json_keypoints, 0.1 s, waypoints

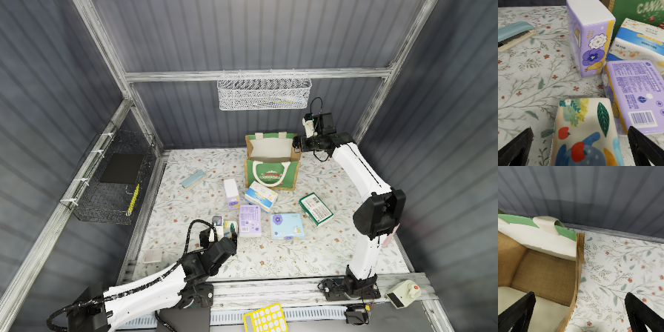R 527 -194 266, 70 13 -70, 17 -98 -1, 90. L 209 174 105, 84 -10 -53, -11 -99 1, 90. Camera -101 66 903, 62 -1 -78, -4 -100 -1
{"right": {"points": [443.3, -210.0, 350.0, 517.5, -139.9, 266.4, 536.7, -248.4, 265.0]}, "left": {"points": [107.7, 185.7, 168.2, 202.8, 119.2, 105.3, 215.1, 228.7, 104.6]}}

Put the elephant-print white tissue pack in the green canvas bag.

{"right": {"points": [444.3, -208.9, 348.4, 517.5, -138.3, 264.2, 537.6, -246.6, 263.0]}, "left": {"points": [98.1, 175.7, 172.1, 197.2, 112.2, 112.2, 205.5, 222.1, 110.9]}}
